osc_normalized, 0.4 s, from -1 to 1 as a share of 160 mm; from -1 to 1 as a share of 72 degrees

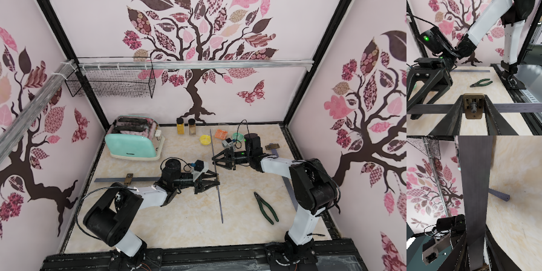R 346 -20 166, 1 98 -20, -2 -20 -98, 27. L 237 -11 193, 3 -100 -6, -100 -3 3, 31. Camera -147 64 889, 67 -3 -74, -3 -100 2

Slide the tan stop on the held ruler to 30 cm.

[0.000, 0.000, 0.000, 0.000, -0.002, 0.000, 1.00, -0.002, -0.002, 0.001, 0.000, 0.000, 0.000, 0.52]
